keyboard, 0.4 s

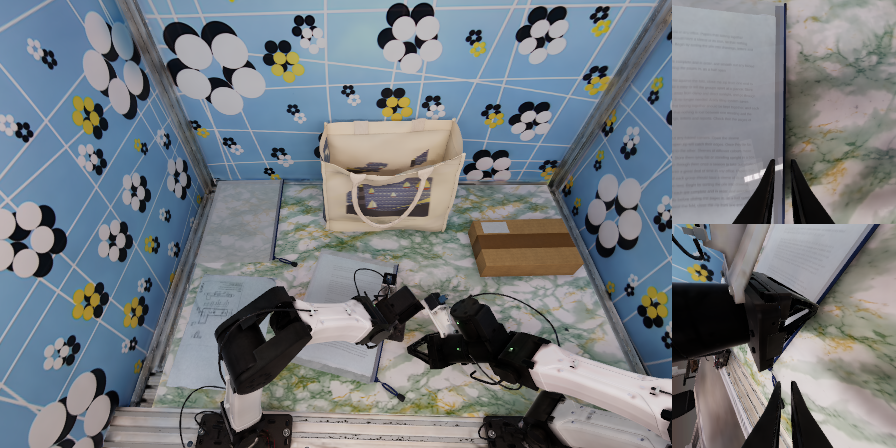R 146 819 276, -71 67 21, 70 62 36, 9. L 95 871 365, 20 88 43, 96 -9 -26, 16. Camera 893, -3 79 61, 100 4 0

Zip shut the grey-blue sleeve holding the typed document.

R> a9 s38 i10 q9 l8 z18 L> a3 r24 s1 k1
